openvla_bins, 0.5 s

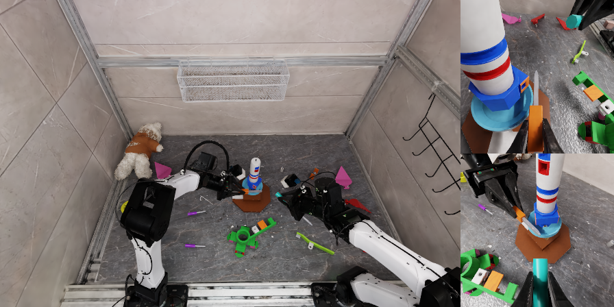R 188 159 824, -63 -9 77, 67 -57 48, 14. L 42 146 899, 89 32 33, 1 71 -71, 14. Camera 897, 0 -64 -77

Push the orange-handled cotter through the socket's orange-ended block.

128 128 128 128 128 128 0 129 129 128 128 128 127 0
